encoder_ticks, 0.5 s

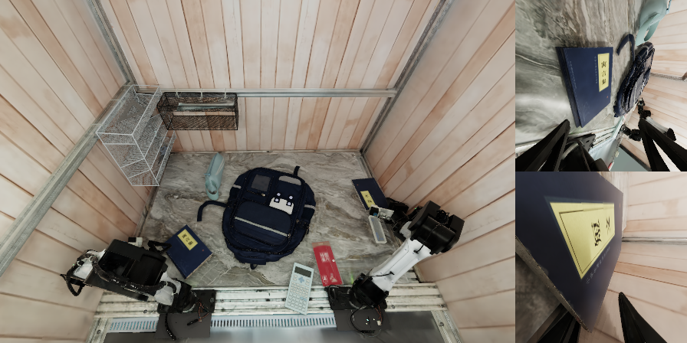R joints -48 122 47 44 -41 -107, 385 -571 14, 92 -5 -39, 39 -9 92, 45. L joints 77 86 47 -83 40 45, 132 394 98, 52 -55 -65, 45 -47 76, 93. Camera -117 52 888, 63 -1 -78, -2 -100 0
1501,3436,2586,2551,1586,827,45,2920,3027,2578,1100,2505,2561,93

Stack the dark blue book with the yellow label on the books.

1502,3377,2587,2539,1582,828,0,2920,3027,2578,1100,2505,2561,93
